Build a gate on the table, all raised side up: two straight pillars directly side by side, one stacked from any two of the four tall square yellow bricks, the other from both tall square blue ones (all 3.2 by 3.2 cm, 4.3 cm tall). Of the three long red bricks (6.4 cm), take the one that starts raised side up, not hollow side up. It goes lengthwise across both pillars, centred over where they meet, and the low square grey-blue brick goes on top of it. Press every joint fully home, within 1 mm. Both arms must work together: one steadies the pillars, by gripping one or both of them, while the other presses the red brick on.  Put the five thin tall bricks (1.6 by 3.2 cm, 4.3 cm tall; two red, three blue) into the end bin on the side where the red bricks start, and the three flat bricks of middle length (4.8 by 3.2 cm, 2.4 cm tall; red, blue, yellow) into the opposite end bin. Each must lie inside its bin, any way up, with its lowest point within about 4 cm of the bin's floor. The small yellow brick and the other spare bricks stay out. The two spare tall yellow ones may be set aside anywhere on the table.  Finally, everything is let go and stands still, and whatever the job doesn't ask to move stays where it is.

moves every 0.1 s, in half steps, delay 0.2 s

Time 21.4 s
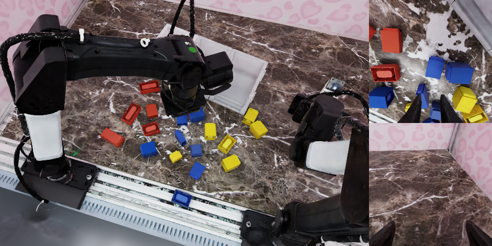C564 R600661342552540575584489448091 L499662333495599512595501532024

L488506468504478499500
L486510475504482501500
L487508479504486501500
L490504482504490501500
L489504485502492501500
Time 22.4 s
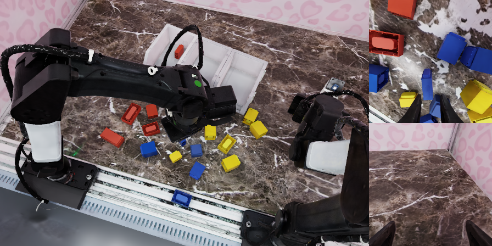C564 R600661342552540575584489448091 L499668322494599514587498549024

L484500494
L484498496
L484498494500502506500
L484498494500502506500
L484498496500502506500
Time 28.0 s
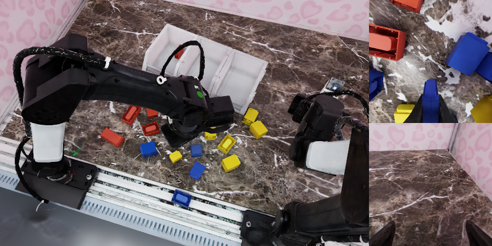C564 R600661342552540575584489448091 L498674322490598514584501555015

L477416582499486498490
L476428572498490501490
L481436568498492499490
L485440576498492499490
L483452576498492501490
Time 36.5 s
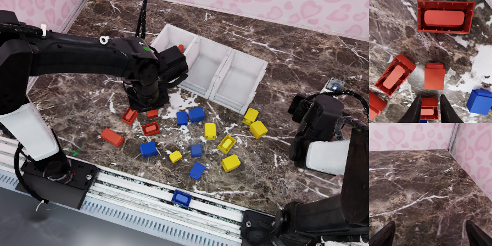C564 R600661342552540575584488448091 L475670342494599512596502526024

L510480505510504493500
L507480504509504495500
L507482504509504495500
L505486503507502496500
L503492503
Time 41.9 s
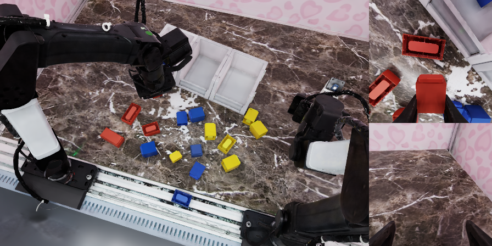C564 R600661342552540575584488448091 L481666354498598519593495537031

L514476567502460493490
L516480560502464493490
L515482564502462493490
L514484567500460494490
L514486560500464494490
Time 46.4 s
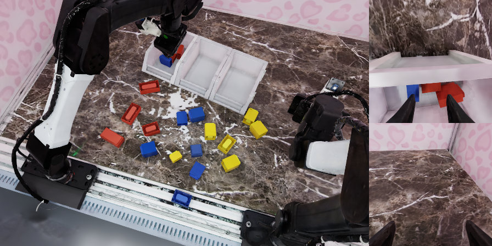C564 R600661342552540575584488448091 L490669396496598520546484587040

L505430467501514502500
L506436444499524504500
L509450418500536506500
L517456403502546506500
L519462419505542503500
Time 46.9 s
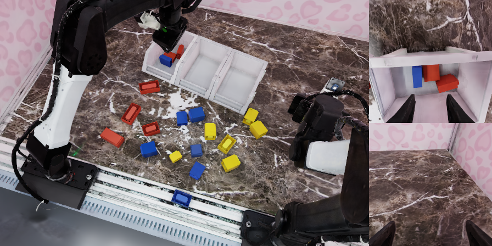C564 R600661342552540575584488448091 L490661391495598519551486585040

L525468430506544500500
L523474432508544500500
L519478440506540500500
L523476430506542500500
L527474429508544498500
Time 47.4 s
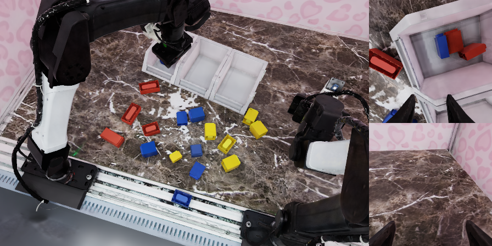C564 R600661342552540575584488448091 L492659375496598518569490571040

L520478435508540498500
L521478431506542500500
L525480430506544500500
L520484435506540500500
L520484429506542500500
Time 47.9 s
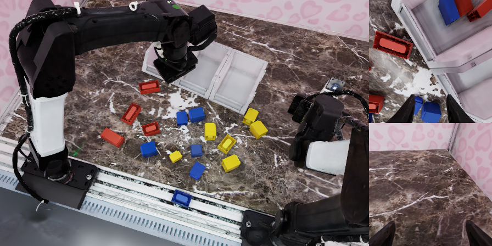C564 R600661342552540575584488448091 L495659361499598518584491553040

L520484427506542500500
L518484436506538498500
L519486432506540498500
L518488428506542498500
L518488434506540498500
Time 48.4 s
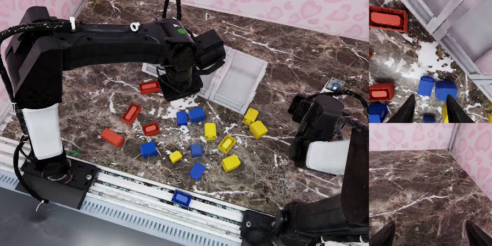C564 R600661342552540575584488448091 L499659346502598518595493531040

L520488429506542498500
L520490427506542500500
L518490434504538501500
L516492428504540501500
L515492426504542501500
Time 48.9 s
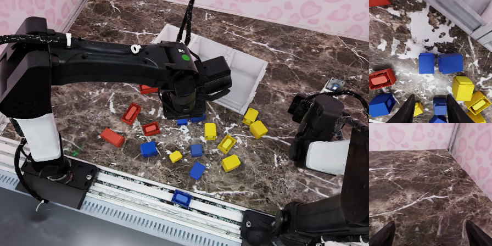C564 R600661342552540575584488448091 L502661331504598517600495508040

L513494433504538499500
L516494428504540499500
L517496426504542499500
L517494432504538499500
L516498430504540499500
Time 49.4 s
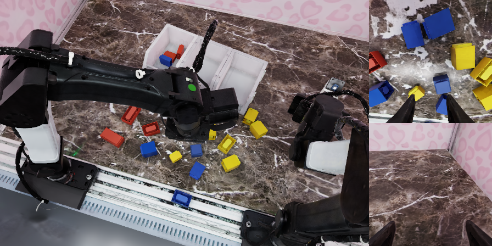C564 R600661342552540575584488448091 L505662316506599516599497485040

L514502437502536501500
L513506440502534501500
L510508451502530501500
L512516463502524501500
L510520472502520501500
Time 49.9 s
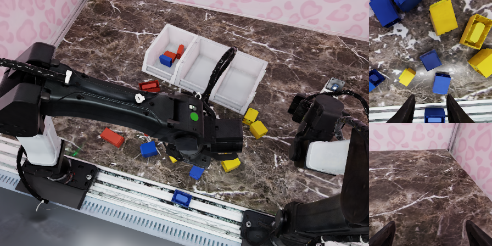C564 R600661342552540575584488448091 L507662302508599515593498464040

L510524476501518502500
L508522479501516502500
L506522479501514502500
L506520479501514502500
L504520478501514504500
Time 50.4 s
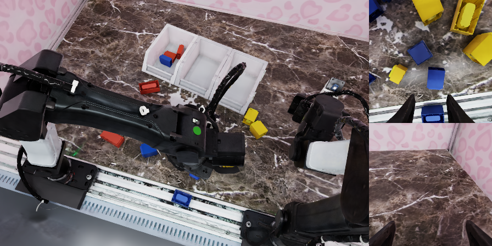C564 R600661342552540575584488448091 L508665298509599514590498456040

L504520480501514504500
L504516484502512501500
L503512489502510501500
L502508491502508501500
L500506494502508501500
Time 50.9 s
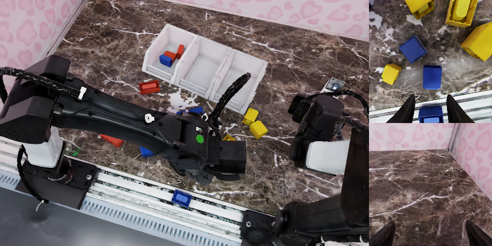C564 R600661342552540575584488448091 L509667296509599514588499452040

L500506494501508502500
L500506494501508502500
L499506496501506502500
L499506496
hold
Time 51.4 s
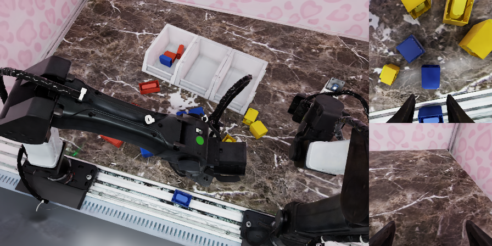C564 R600661342552540575584488448091 L509668295509599514587499450040

hold
hold
hold
L501512504500498500514
L502526506500498500514
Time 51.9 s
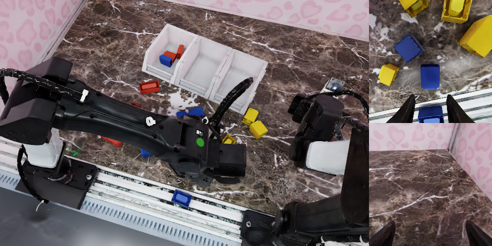C564 R600661342552540575584488448091 L509668295509599514586499449040

L502536508500498500507
L505538509
L509530510
L511516509
L511512509
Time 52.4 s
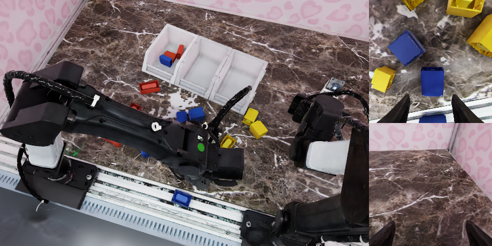C564 R600661342552540575584488448091 L508674295508599514586501448053

L509512508
L507516508
L505518511
L505518511
L505514511
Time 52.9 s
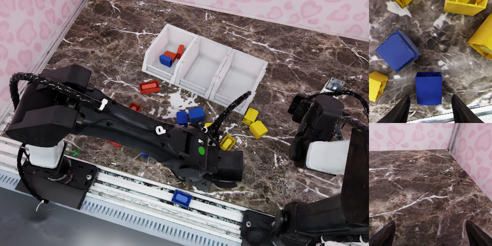C564 R600661342552540575584488448091 L509677295509599514585500448053

L505508511
L505502511
L503500511
L503500511
L502500512
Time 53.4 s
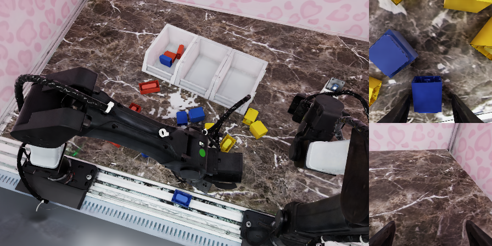C564 R600661342552540575584488448091 L510680295509599514585499448053

L501500510
L501500504
hold
hold
hold
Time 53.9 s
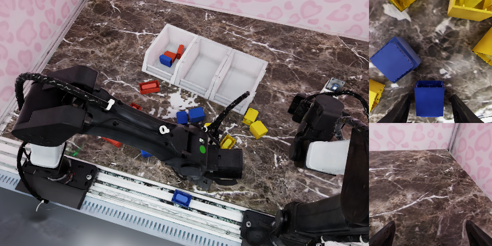C564 R600661342552540575584488448091 L510680296509599514586499449053

L500498500500502500460
L500498500500502500460
L500498500500500500466
L500498500500500500470
L500498500500500500470
L500498500500500500470
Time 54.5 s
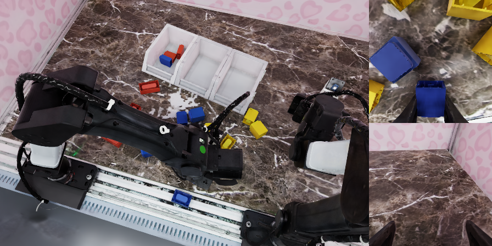C564 R600661342552540575584488448091 L510680296509599514586499449031

L499484498
L499468496
L496444507501500498490
L494422521503500495490
L491412545506498492490
L489414568509498489490
L487424581512498490490
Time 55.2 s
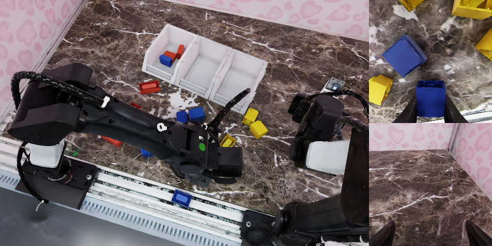C564 R600661342552540575584488448091 L508676297507599514586501448031

L480440587514500492490
L475450589515502493490
L471456590515502493490
L481462568513504494490
L483462568515504493490
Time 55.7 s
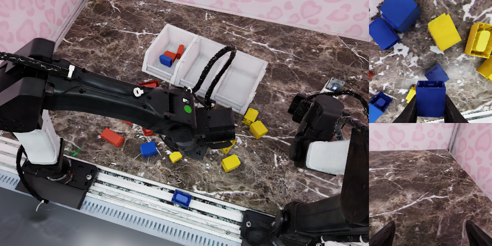C564 R600661342552540575584488448091 L505666312512598518587498451031

L485464574517504493490
L480462585516502491490
L485464576516502491490
L489462574515502489490
L490464576517504488490
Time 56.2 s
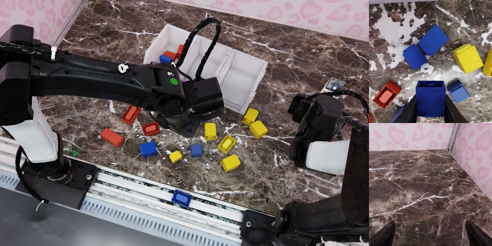C564 R600661342552540575584488448091 L500663326512597522588500452031

L487464588517504488490
L489466574515502489490
L492466576517502488490
L492468576517504488490
L489468587519504488490
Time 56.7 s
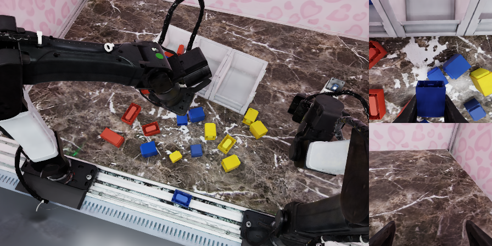C564 R600661342552540575584488448091 L496660341514595527588500453031

L493468573517502488490
L495468575517504487490
L496470576519504486490
L494470590519504486490
L495472575517502487490
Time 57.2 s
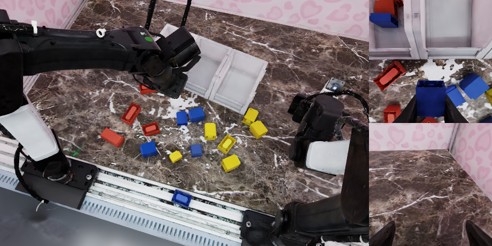C564 R600661342552540575584488448091 L492659355516593532588501453031

L500474575517504487490
L503480579517506487490
L500484590517504487490
L502486577515502487490
L504494576515504487490
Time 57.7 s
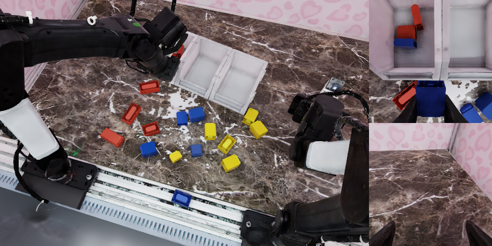C564 R600661342552540575584488448091 L488658368519591538589501454031

L511496578519506486490
L512498576517506487490
L511512564515504489490
L517516543514504490490
L520518532514504490490
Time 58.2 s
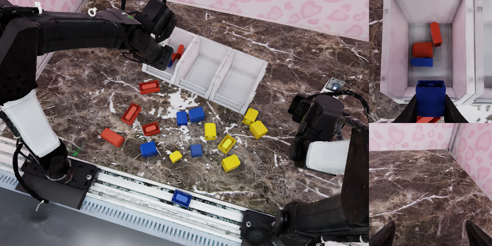C564 R600661342552540575584488448091 L484662380520589541589500455031

L518508524512504490490
L517506522512502490490
L517502520512500490490
L514504519510500491490
L513508517508500491490
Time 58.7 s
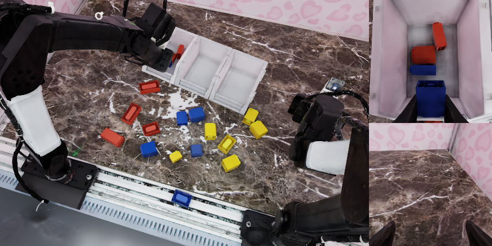C564 R600661342552540575584488448091 L485667383522588542588500453031

L513506517508500491490
L513504517508500491490
L512504517508500493490
L512500517508500493490
L512494517508500493490
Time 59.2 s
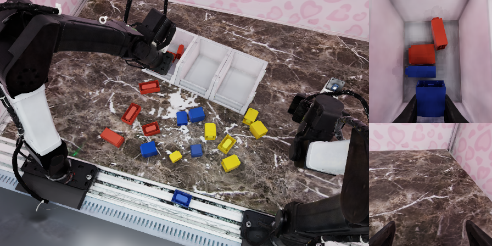C564 R600661342552540575584488448091 L485671383523588542588500453031

L508492514508500493490
L508492514506500494490
L508492514506500494490
L508490512506500494490
L507492510506500494490
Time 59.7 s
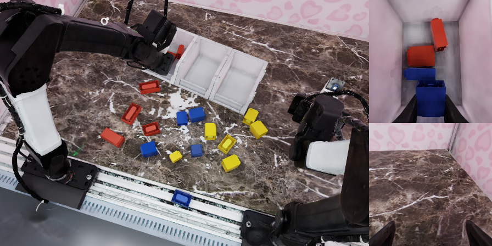C564 R600661342552540575584488448091 L485672384524587543588500453031

L507492508505500496490
L504494505
L504492505
L503494503
L501496502
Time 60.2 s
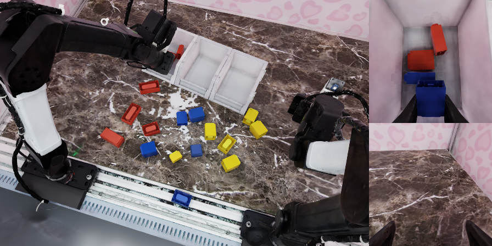C564 R600661342552540575584488448091 L486672385525586545588499453031

L501496502
L501496502
L501496502
L501496502
L501496502
L501496502
L501496502
L501496502
hold
L501496502500500500514
L501496502500500500509
L501496502500500500508
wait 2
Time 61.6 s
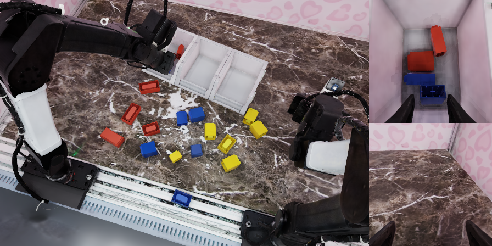C564 R600661342552540575584488448091 L486671385526585545588499453041

hold
hold
L499486498
L499472498
L499448498
L499430498
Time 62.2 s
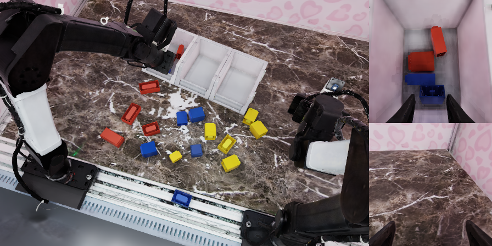C564 R600661342552540575584488448091 L486671385525586545588499453040

L501422489502504499500
L502426479499510502500
L503452453494522508500
L507472435489532514500
L514490416486542517500
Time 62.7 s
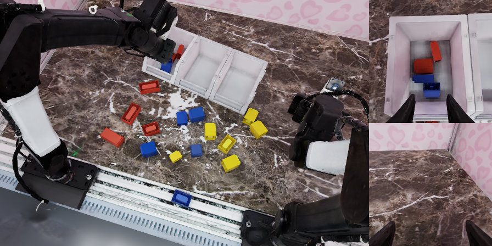C564 R600661342552540575584488448091 L487659386526585546587499451040

L524496405486550517500
L527498404488552516500
L524500405488554514500
L522504406488554514500
L519508404486554517500
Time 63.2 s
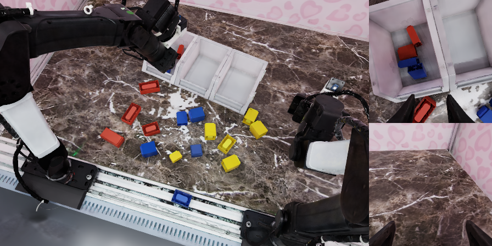C564 R600661342552540575584488448091 L489657373526590534573504432040

L520510402486552517500
L520512402486552517500
L519514404486552515500
L518518407486552515500
L515524412486550515500
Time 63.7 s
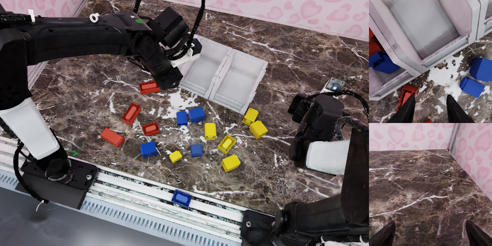C564 R600661342552540575584488448091 L493659356525595518545505411040

L516526420486544515500
L512530429486538515500
L505528448489526512500
L502530458488520510500
L502530464490514509500
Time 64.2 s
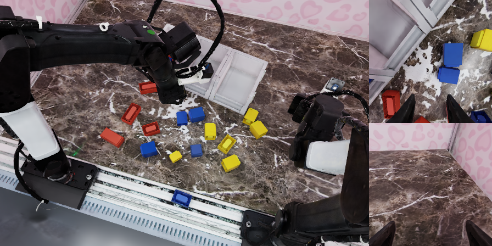C564 R600661342552540575584488448091 L496661345522597509523504403040

L502536464490514509500
L502536464490512509500
L502534466492512507500
L503534468492510507500
L503536468492510507500
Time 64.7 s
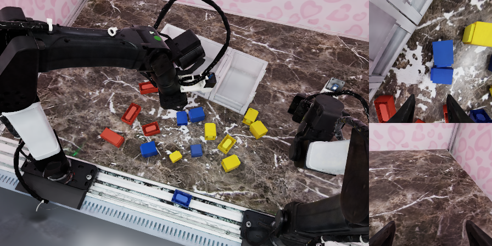C564 R600661342552540575584488448091 L497663342519598506515503401040

L501536468490510507500
L498530471491508505500
L496526474491506505500
L497522476493506504500
L494524475491504505500
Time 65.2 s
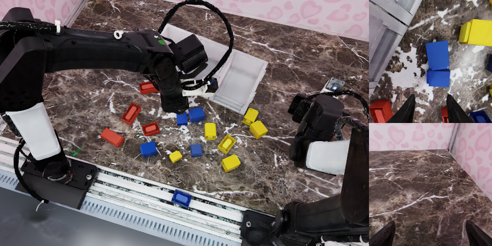C564 R600661342552540575584488448091 L498665341518598505512502401040

L494524475491504505500
L494524475491504505500
L494522479493504504500
L495516485495502504500
L498508492
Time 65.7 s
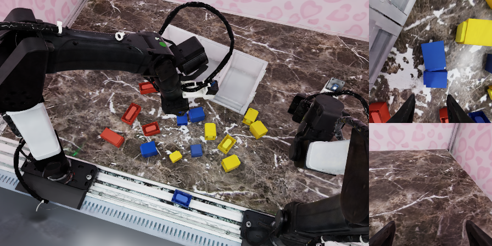C564 R600661342552540575584488448091 L498667339518598503510501401040

hold
hold
hold
hold
L501512502500500500519
L502526501500500500519
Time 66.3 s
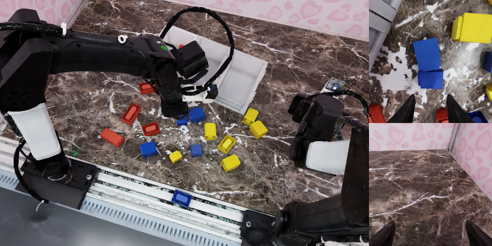C564 R600661342552540575584488448091 L498668338517599501510499400040

L505536503500500500510
L507538502
L512530505
L512516505
L512512505
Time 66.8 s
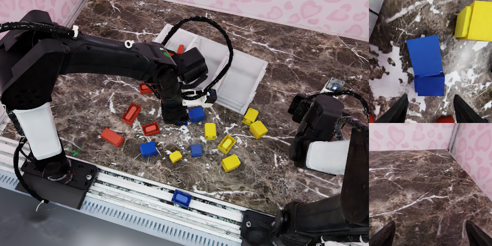C564 R600661342552540575584488448091 L497674338515599500510498400058

L509512503
L507516502
L506518500
L506518500
L507514502
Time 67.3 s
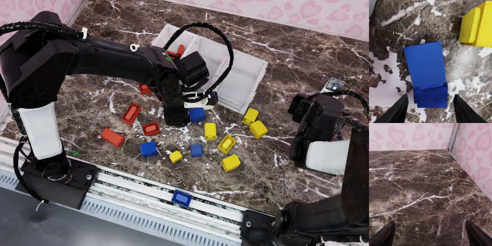C564 R600661342552540575584488448091 L499678338516599500509499400058

L505508503
L502502501
hold
hold
hold
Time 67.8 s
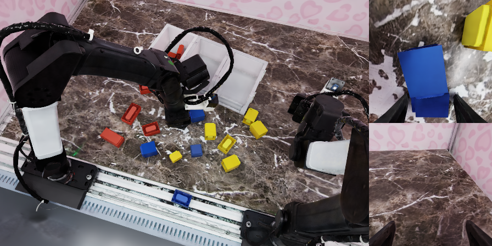C564 R600661342552540575584488448091 L499680338517599500509499400058

hold
L501498502500498500460
L501498502500498500460
L501498502500498500460
L501498502500498500460
L500500500500498500460
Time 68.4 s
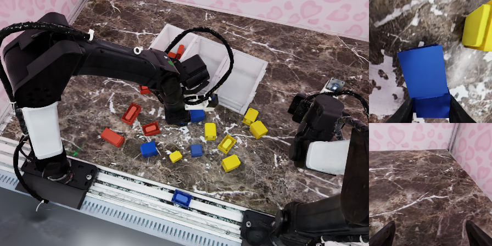C564 R600661342552540575584488448091 L499680338517599501509499400042

L498484501
L496468501
L492442509502496499490
L491414517504492499490
L490390543508478493490
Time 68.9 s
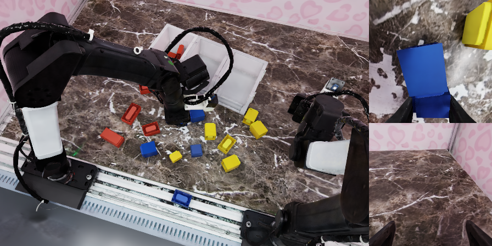C564 R600661342552540575584488448091 L499680338515599500510498401042

L484380563512466492490
L471394582515454495490
L463408591514448498490
L461426591515446500490
L463434591516446497490
